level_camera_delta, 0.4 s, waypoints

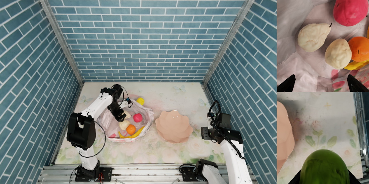R 421 755 319, 17 89 41, 98 -15 -10, 63. L -134 776 451, 9 100 3, 63 -3 -77, 94. Camera 886, 0 76 65, 100 0 0

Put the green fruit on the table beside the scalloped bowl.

R519512516514497498493 L500505490495502499500
